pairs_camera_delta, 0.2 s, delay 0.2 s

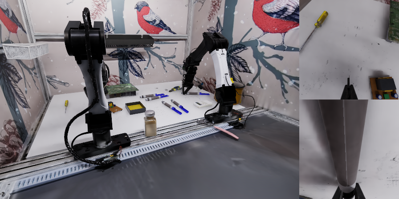R 254 -53 1153, -25 90 36, -8 35 -93, 18. L -302 -14 842, -46 37 81, 75 -32 57, 3. Camera 390, 0 -93 -37

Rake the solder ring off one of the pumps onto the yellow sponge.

R: position x=+10 y=-1 z=+1 rotation rx=+0.6 ry=+0.6 rz=-1.9 grip=-6 | L: rotation rx=+0.1 ry=+0.0 rz=-0.1 grip=-3
